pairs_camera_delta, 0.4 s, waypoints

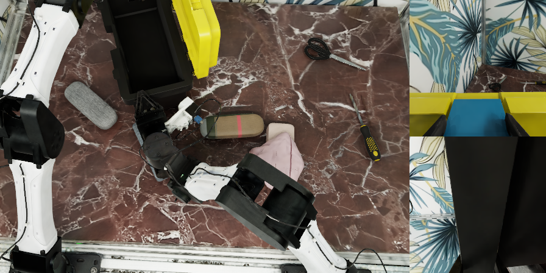R -143 -86 852, -35 -85 39, 1 41 91, 30. L -79 -344 737, 96 -22 20, 28 91 -32, 60. Camera 891, -1 -34 -94

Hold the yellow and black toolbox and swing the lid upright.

R: position x=-2 y=+4 z=+0 rotation rx=-1.0 ry=+1.0 rz=-0.7 grip=-3 | L: position x=+5 y=-2 z=+3 rotation rx=-0.6 ry=-1.5 rz=-1.9 grip=+18
